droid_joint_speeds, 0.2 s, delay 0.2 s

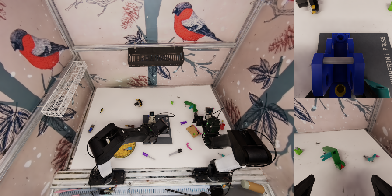R joints 0 87 13 58 7 2, 362 -327 106, 95 -13 -29, -14 -99 0, 89. L joints -56 102 56 -15 -34 -46, 298 32 71, 68 -3 -73, -2 -100 2, 54. Camera -119 63 883, 64 0 -77, -2 -100 -1

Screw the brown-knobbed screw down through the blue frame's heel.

[0.00, 0.00, 0.00, 0.00, 0.00, 0.00, 0.00, -0.07, -0.41, -0.12, -0.70, 0.17, -0.82, 0.49]
